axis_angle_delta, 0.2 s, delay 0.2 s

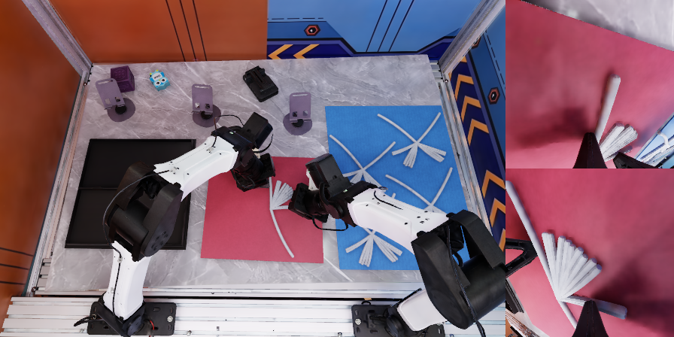R 272 -77 22, 15 49 -86, -25 -82 -51, 0. L 337 -9 19, -6 -39 -92, 22 -90 37, 0. Camera 18 4 863, 40 3 -92, 1 -100 -2

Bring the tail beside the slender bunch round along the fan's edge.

right position: -0.1 -0.1 -0.3; rotation: -0.84 0.34 -0.42 0.8
left position: 0.2 -0.6 0.5; rotation: 0.95 0.32 0.00 1.0
